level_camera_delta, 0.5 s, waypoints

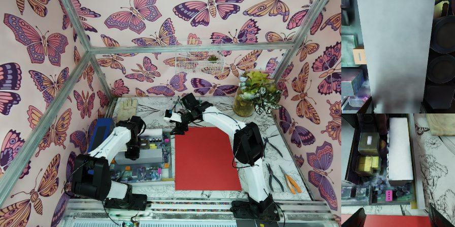R -20 742 510, -73 69 0, -2 -1 100, 79. L -221 796 378, -11 99 0, -5 0 100, 49. Camera 885, -3 77 63, 100 4 0

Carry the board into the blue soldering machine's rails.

R549479480498498500501 L463519487491501504456
